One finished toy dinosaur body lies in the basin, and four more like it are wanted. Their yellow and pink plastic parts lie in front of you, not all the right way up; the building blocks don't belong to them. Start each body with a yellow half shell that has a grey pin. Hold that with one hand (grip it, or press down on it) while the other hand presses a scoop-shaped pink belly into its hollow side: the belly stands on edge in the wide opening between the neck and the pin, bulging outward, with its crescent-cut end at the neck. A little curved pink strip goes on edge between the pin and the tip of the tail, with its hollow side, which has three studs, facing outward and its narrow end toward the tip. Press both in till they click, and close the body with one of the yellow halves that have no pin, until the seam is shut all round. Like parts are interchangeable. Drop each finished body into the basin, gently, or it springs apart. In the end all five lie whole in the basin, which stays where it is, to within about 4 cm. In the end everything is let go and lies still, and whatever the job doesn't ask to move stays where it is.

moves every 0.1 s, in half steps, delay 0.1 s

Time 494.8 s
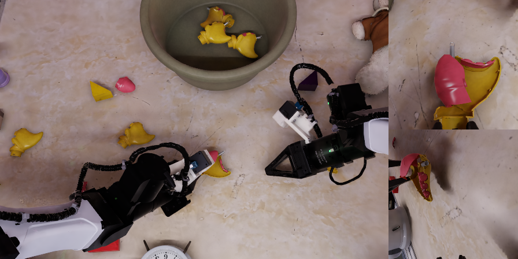C567 R530699312419558488552579533014 L491701312557566549549520416021

L480520501500496516500
L485516500499498513500
L491512498498498509500
L493512498498500507500
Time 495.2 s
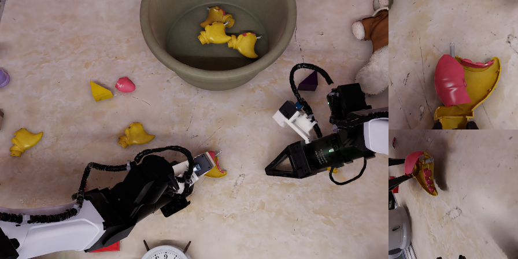C567 R530699312419558488552579533014 L490702312552569551549525417021

L495510497
L496508499
L498506499
L498504500
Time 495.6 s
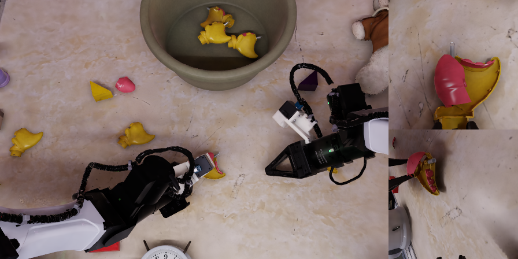C567 R530699312419558488552579533014 L489703312550570551548526416021

hold
hold
hold
hold
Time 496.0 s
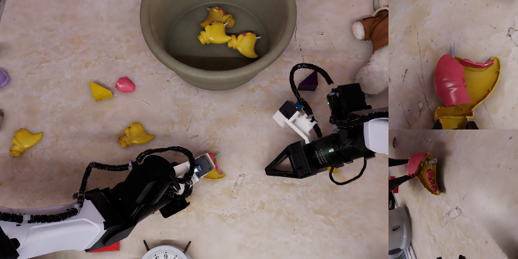C567 R530699312419558488552579533014 L489703312550570550548526416021

hold
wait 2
L502500500500500500514
L501500498500500500514
L500500500500500500510
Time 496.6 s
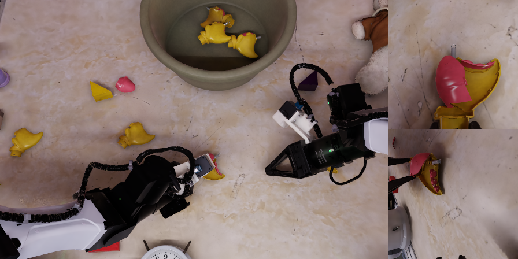C567 R530699312419558488552579533014 L489703312550571550548526416030

hold
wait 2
L474506478492500510500
L448512457483498523500
L442502459481496523500
